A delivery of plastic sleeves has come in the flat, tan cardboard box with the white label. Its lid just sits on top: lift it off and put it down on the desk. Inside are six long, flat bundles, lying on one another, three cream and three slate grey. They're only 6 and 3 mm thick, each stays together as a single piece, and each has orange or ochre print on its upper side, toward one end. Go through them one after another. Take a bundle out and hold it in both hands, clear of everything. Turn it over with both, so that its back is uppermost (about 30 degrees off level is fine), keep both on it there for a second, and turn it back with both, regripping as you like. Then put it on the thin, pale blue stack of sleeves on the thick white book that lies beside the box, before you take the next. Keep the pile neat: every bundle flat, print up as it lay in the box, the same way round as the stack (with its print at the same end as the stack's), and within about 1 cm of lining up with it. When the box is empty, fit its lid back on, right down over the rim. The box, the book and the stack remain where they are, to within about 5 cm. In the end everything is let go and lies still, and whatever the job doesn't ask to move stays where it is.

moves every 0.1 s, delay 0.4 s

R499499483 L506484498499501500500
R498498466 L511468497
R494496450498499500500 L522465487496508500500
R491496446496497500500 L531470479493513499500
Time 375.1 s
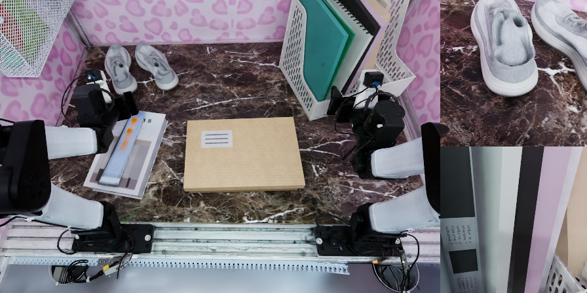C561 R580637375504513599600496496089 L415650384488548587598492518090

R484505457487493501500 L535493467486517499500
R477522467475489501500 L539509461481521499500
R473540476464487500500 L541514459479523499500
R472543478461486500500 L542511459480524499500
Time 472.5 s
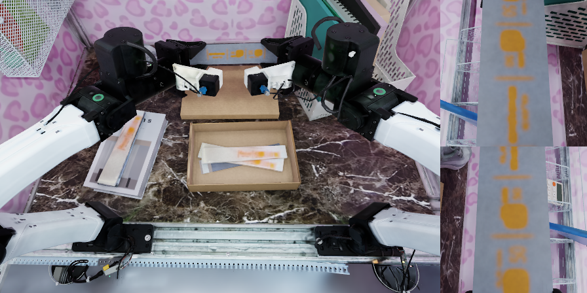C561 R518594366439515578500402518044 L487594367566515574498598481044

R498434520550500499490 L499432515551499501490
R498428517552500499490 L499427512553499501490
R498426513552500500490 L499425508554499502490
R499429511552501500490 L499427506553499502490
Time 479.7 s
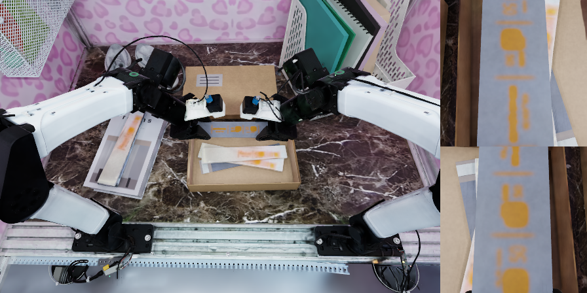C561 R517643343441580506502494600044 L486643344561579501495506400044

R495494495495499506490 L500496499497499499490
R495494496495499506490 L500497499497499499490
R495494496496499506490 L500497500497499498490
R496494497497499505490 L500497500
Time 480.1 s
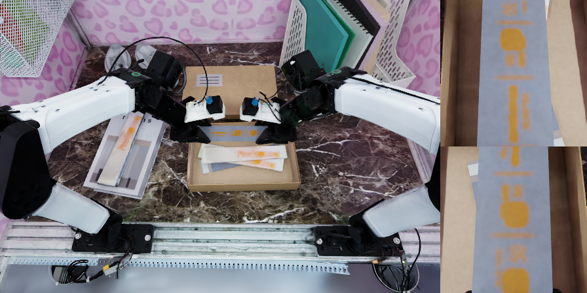C561 R517644342441581503502498600044 L486644343561579498495502400044

R496494498498500505490 L500498501
R495494499499500504490 L500499502
R496495500500500503490 L500499502
R496496500 L500500502
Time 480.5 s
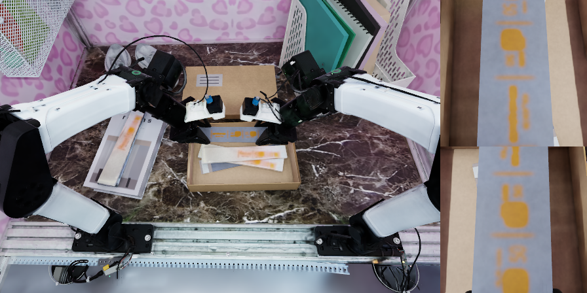C561 R517644341440580501502501600044 L486643343561579496495499400044

R496496501 L500500502
R496496501 L500500502
R496496501 L500500502
R496496501 L500500502
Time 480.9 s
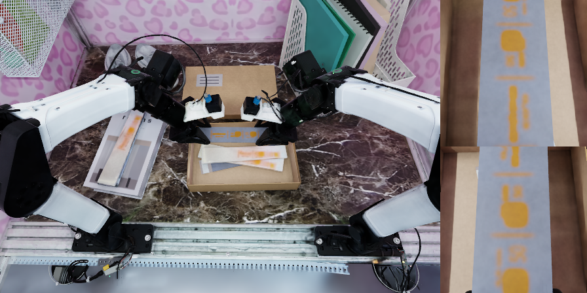C561 R517643341439579500502502600044 L486643342562578495495498400044

R496496501 L500500502
R497497501 L500500502
R497497501 L500500502
R498497500 L500500502
R498497500 L500500502
R499498500
R499498500
R499498500
R499498500
R499498500
R499498500
R499498500
R499498500
R499498500
R499498500
R499498500500500501540
R499498500500500501540
R500500501500500500534
R504505504502501496508 L497503496497498502490
R505507505502501495500 L497503495496498502490
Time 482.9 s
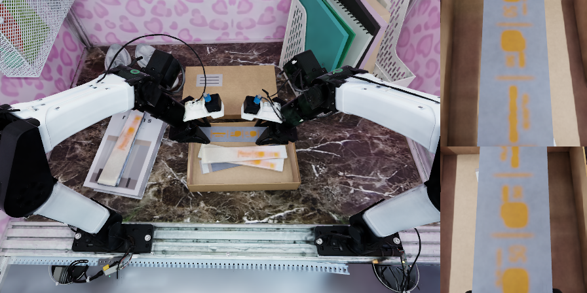C561 R517643341438578499502503600049 L486643343563578495494499400044

R505507505502501495500 L497503495496498502490
R504507505502501495500 L497503494496498502490
R504506504502501496500 L498502495496498502490
R513502504502505498500 L483502496497496501490
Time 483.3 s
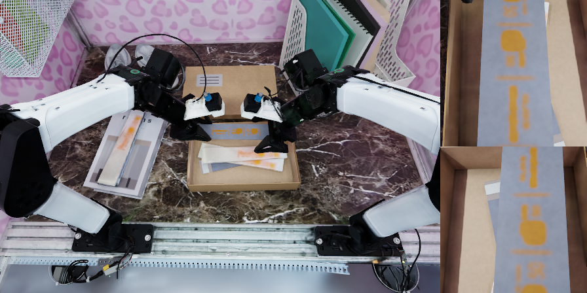C561 R515641340434575497501504600089 L487642344564577498494503400044

R523498504503509500500 L469502497499494500490
R529495503504511501500 L461502497500493500490
R537490504506514502500 L462502494500489499490
R539488505507515502500 L468504492500486498490
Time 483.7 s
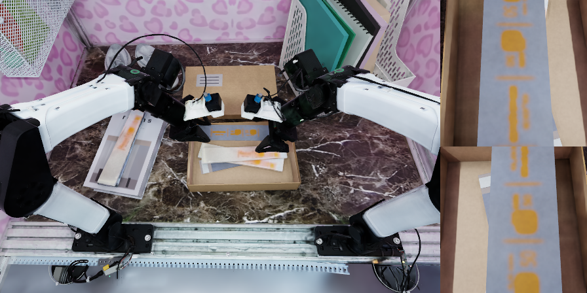C561 R516642341437577500503502600089 L486643343562578497496499400044

R529493503504512501500 L480504492500489498490
R530494502504512501500 L480503497500485498490
R533495501503514502500 L478503501501482499490
R529498500502512502500 L480505502501484499490
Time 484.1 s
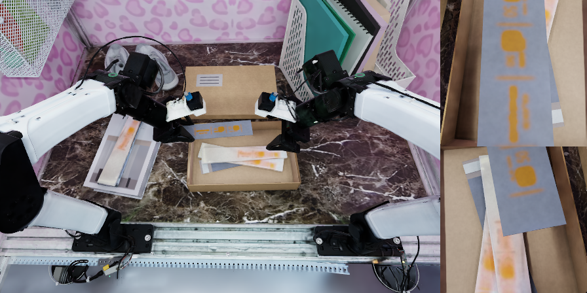C561 R527639342437576513516496599089 L473643343562579505509499400044

R532494501504513502500 L478504502501483499490
R533494500503513502500 L475504503501481499490
R528497498502511502500 L478505503501484499490
R515499496501505502500 L476504502502482500490
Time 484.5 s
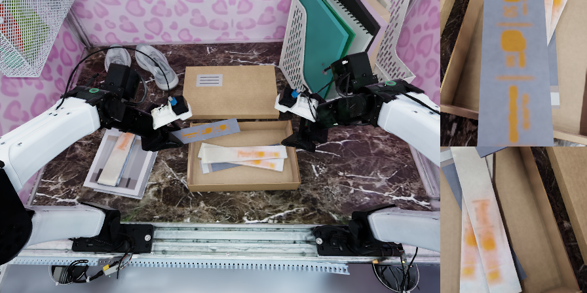C561 R538637344439575528531490594089 L466644341561578515526499403044

R501503493 L474505502502480499490
R498505493497498502500 L467507501501476500490
R497504493498498502500 L465506502501475499490
R498503494498498502500 L465505502501475499490
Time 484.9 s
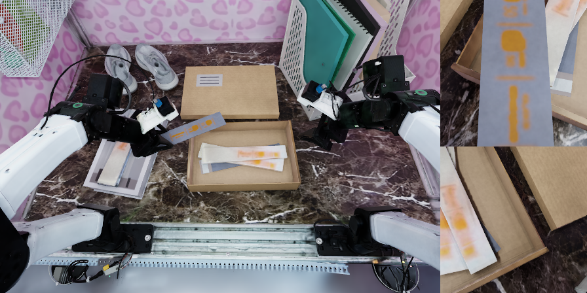C561 R547634345444572540544485589089 L459644341558577526542499409044

R498503495 L465507501501475499490
R498501496 L465507500501475500490
R499500498 L464507500501475500490
L464507500501474500490
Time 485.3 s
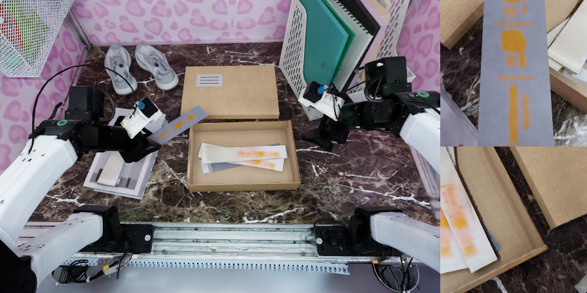C561 R546635344443573539543486589089 L450645341551577539561500421044

L463507500500474499490
L464507499500474499490
L463507499500474499490
L468514499502478500490
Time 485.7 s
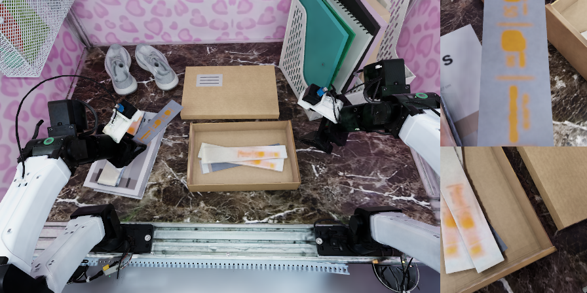C561 R546635343441572537542488590089 L439647341539576552580500440044

L473519500503482501490
L480518502504487502490
L486514505505492503490
L490511508506496503490
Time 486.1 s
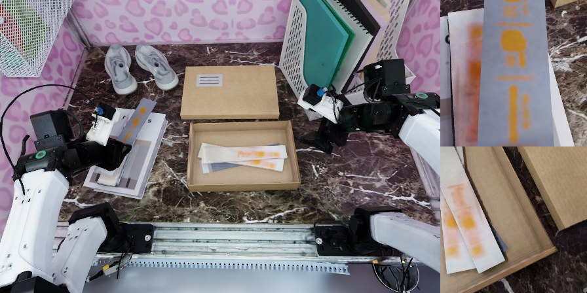C561 R546635343441572537542488590089 L428648341524575561593499464044

L493510508506498503490
L494508508506498503490
L494506508507499503490
L494504507506499503490
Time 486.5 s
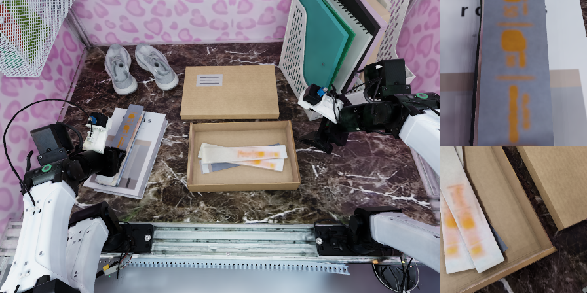C561 R546635343441572537542488590089 L423655339516575565597500477044

L495504507502499502490
L496504507499500500490
L497506506497500500490
L496502506
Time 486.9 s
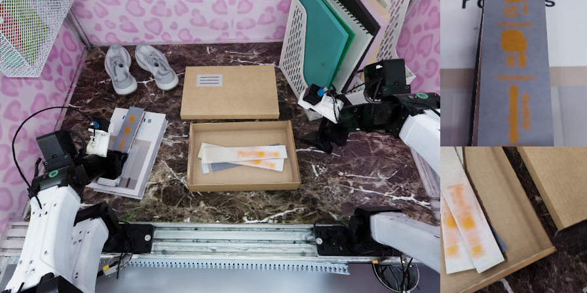C561 R546635343441572537542488590089 L422658340515573566598501478044

L498501503
L498501502
L498501502
L497501502
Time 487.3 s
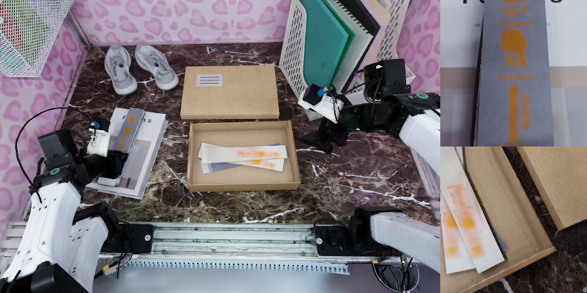C561 R546635343441572537542488590089 L422660341515574565598500478044

L498501502
L498501502
L498501501
hold
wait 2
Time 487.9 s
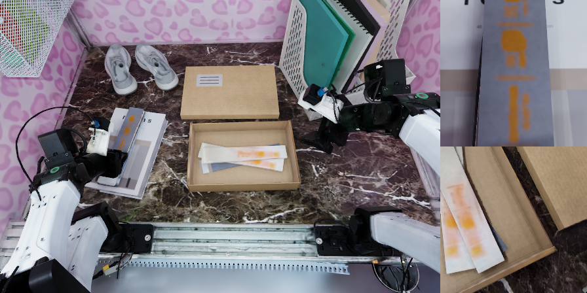C561 R546635343441572537542488590089 L421660341515575565598500478044

L499501499500500500525
L499501499500500500525
L500501499500500500519
hold
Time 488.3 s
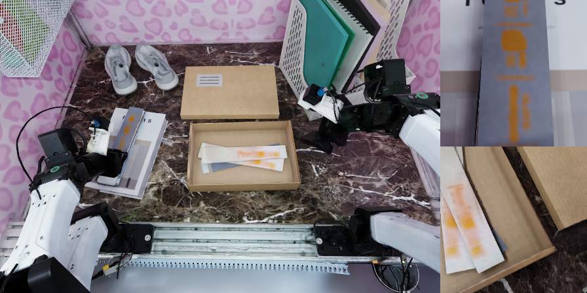C561 R546635343441572537542488590089 L421660341514575565598500478044

hold
hold
L501492501508501503500
L501484501515501506500
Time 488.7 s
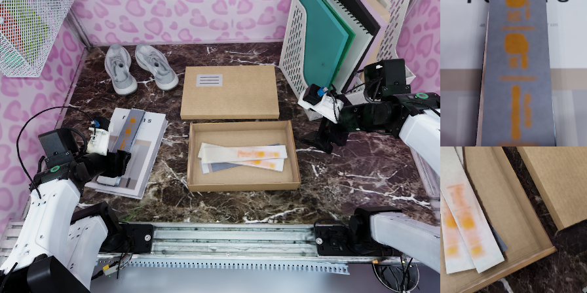C561 R546635343441572537542488590089 L421660341514575565598500479067

L501479501521501508500
L501476502522501509500
L511480502515505506500
L521484501507510504500
L533486502498516502500
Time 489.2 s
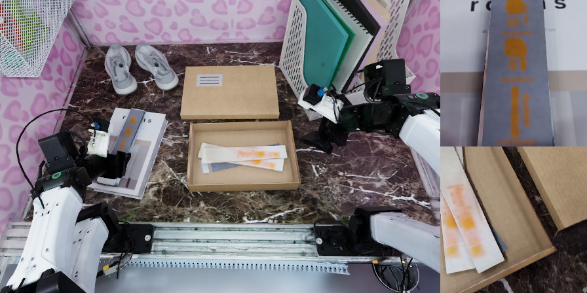C561 R546635343441572537542488590089 L421657341511569571598506479067

L537485502493518501500
L539479504491518501500
L538480505490517501500
L538482504489517501500
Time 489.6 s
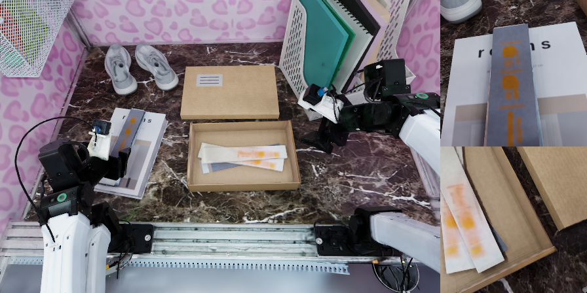C561 R546635343441572537542488590089 L427651341515558580594517471067

L537483505489516501500
L538483504489517501500
L540483504489517500500
L541485504490518500500
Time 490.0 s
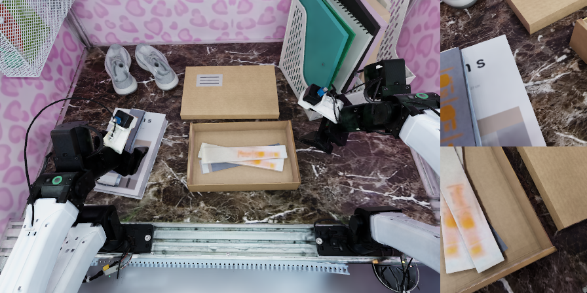C561 R546635343441572537542488590089 L441646341532567567583513447067

L544486503491519500500
L546490502493521500500
L549491501495523499500
L550492501498525499500
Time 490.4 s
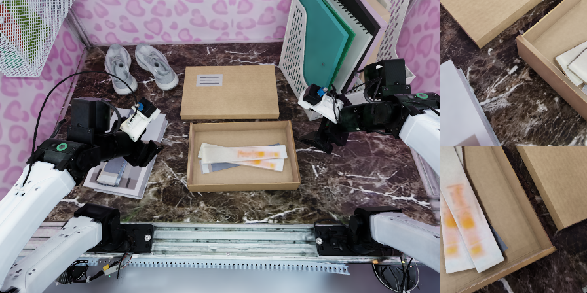C561 R546635343441572537542488590089 L453642342542574552572508431067

L552492502500526498500
L553493503500526498500
L553493504501526498500
L554492505501527497500
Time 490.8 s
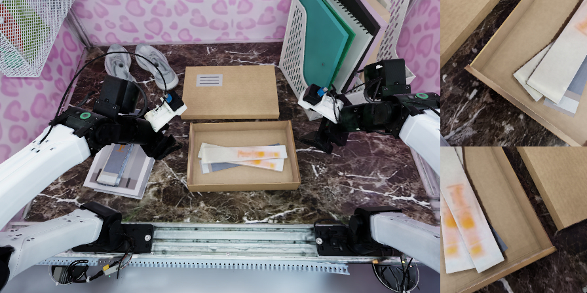C561 R546635343441572537542488590089 L468642342550581532552501415067

L554492504501527497500
L549493503501525497500
L543495499500523498500
L527496496499516498500
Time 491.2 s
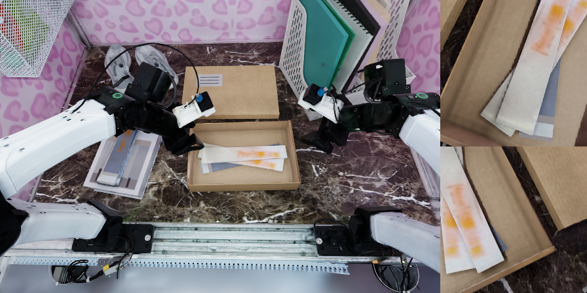C561 R546635343441572537542488590089 L482642342554582518532500405067

L515496495499510498500
L506497494498505498500
L505496495498503498500
L506496496498503498500
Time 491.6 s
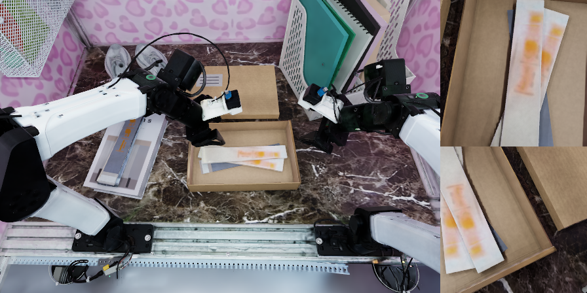C561 R546635343441572537542488590089 L497641344557582505507501400067

L506496497498503497500
L505497498499502498500
L504499498
L502500499
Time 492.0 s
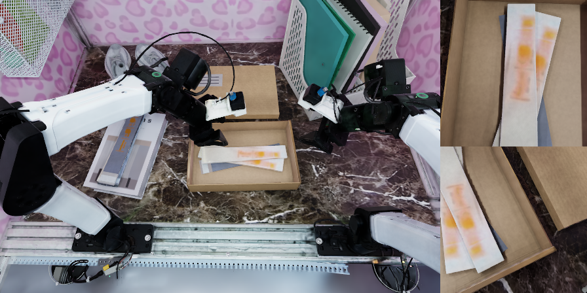C561 R546635343441572537542488590089 L497642343557582503505501400067

hold
hold
hold
hold
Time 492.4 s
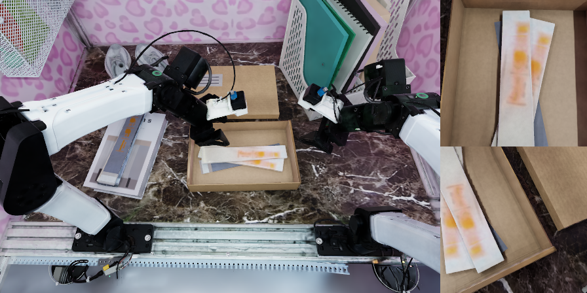C561 R546635343441572537542488590089 L498641342558581501502500400067

L504514501502500497500
L509529501504500494500
L512542501506500492500
L512536502506500492500
L514531507507499491500
L516527510507499491500
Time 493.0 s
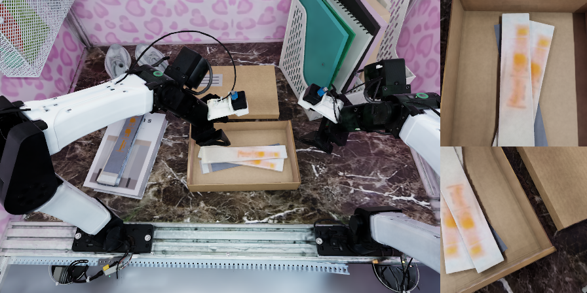C561 R546635343441572537542488590089 L499643342560580502502501400067

L514530508506499492500
L511524505504499494500
L508519504502499496500
L506514504501499498500
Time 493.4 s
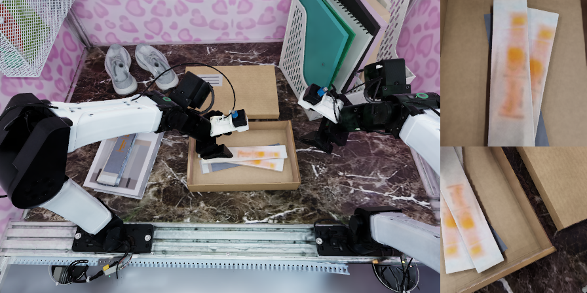C561 R546635343441572537542488590089 L501655341563578503501503400067

L503516502499499500500
L501516500498499501500
L501513500498499501500
L501510500498499501500
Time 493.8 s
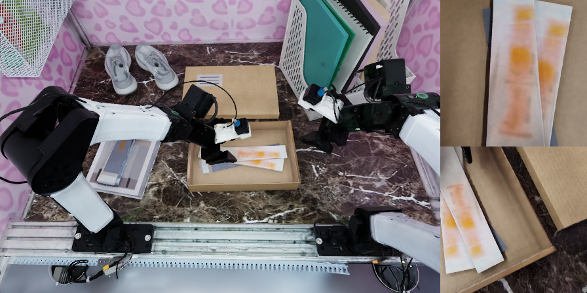C561 R546635343441572537542488590089 L503664342565576504501505400067

L501508501
L502508501499499500500
L502508502499499500500
L502506502
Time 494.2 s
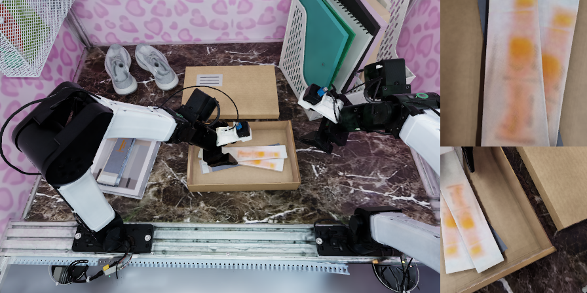C561 R546635343441572537542488590089 L503669342563577502501502400067

L502503502
L503500502
L503499502
L502499502
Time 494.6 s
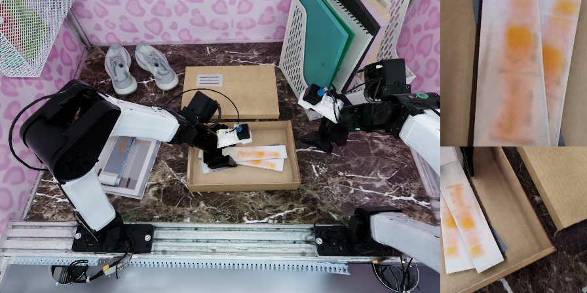C561 R546635343441572537542488590089 L503672342562578501501500400067

L502499502
L502500501
L501500501
hold
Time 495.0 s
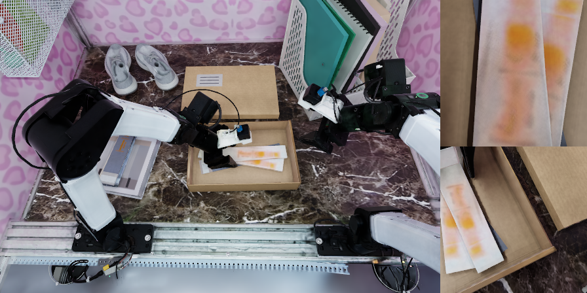C561 R546635343441572537542488590089 L503672342562578501501500400067

hold
hold
L499501499499500501495
L499501499499500501495
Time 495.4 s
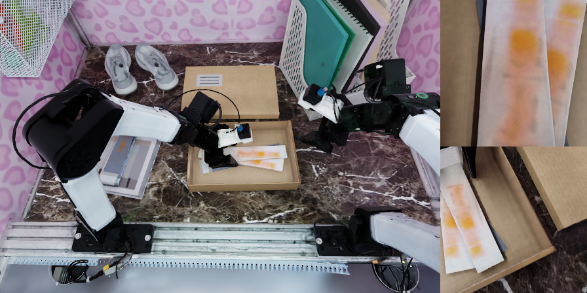C561 R546635343441572537542488590089 L504672342563578501502500400067

L499501499499500501492
L499500499499500501492
L499500499499500501492
L499500499500500501492
L499500500500500500492
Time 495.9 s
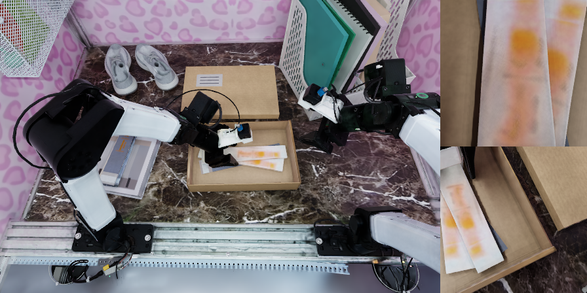C561 R546635343441572537542488590089 L504672342563578501502500400061

L500500501500500500492
L500500501501500500492
L499500501501500500492
L499500501501500500492
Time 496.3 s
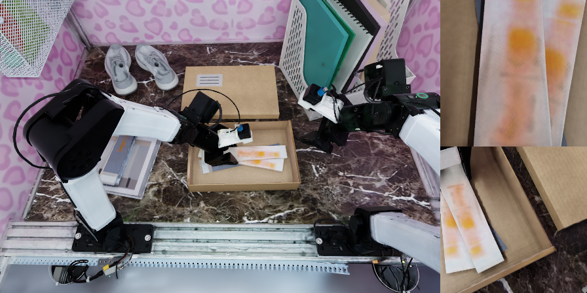C561 R546635343441572537542488590089 L504672342563578501502499400051

L499501501501500500495
L499501501500499501495
L499495501502499499506
L499489501503499498500
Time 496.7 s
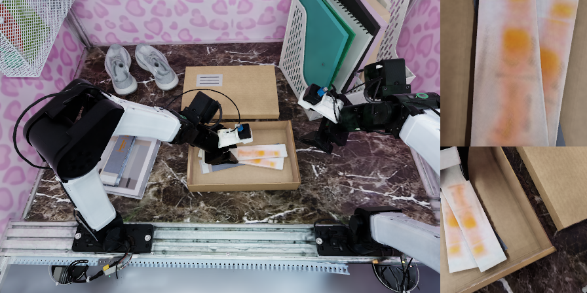C561 R546635343441572537542488590089 L504672342563578500502499400045

L498471501507499495500
L497453501512499491500
L493439503513500490500
L490436504512500491500
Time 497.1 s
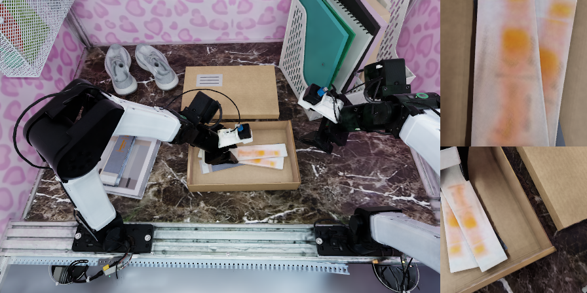C561 R546635343441572537542488590089 L504672342563578500502499400045

L476449503503502498500
L464461501496504503500
R484505499497494499500 L458466499491507507500
R468510497494488498500 L455468493488509508500
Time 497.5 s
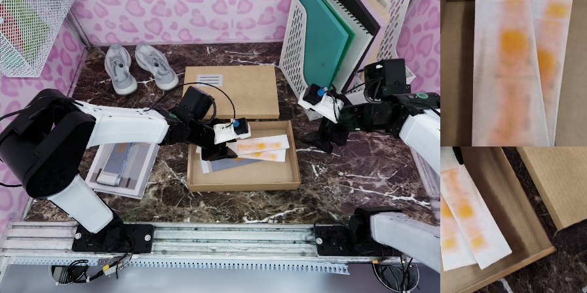C561 R546635343441572537542488590089 L503659342569572508502508400044

R455515497491482498500 L470477485490509506500
R452518497490482498500 L483486481492508503500
R454517499491483498500 L494496480494507500500
R454514499492484498500 L499495485496505498500
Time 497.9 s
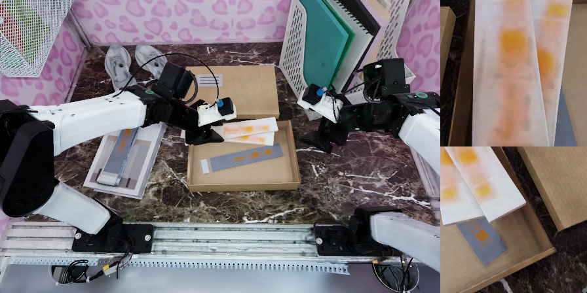C561 R544635343441573535539488591089 L493647348566575508503508400044

R463509500495487499500 L502492491498504497500
R470505500497491500500 L503491493499503497500
R477503499498493500500 L503492496500502497500
R477503499499493500500 L503492499501501497500
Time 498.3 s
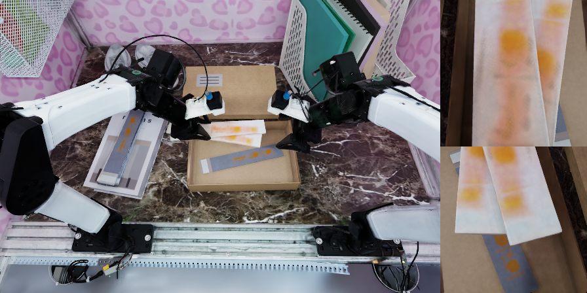C561 R527641342437577510515499599089 L486644345561579500499501400044

R483504500498495500500 L502493501
R490505499498497500500 L501494502
R496504499 L501497502
R497504498
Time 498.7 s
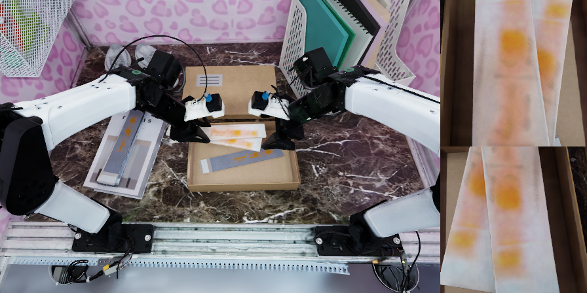C561 R519641343437578503506500600089 L486644344562578496496498400044

R497504498
R497504498
R497503498
R497502499
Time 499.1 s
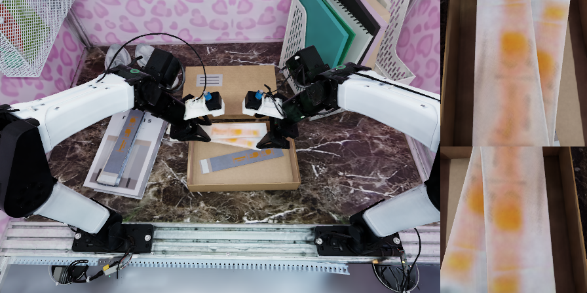C561 R517641343437578502504501600089 L486642344563577497496499400044

R498501499
hold
hold
hold
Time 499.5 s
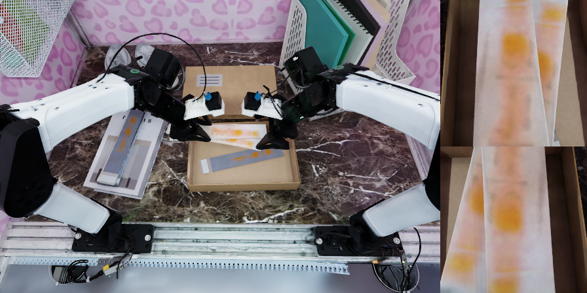C561 R517642343438578501503502600089 L486642344563577497496499400043

hold
hold
hold
R500503501499501500474 L499501500500500501490
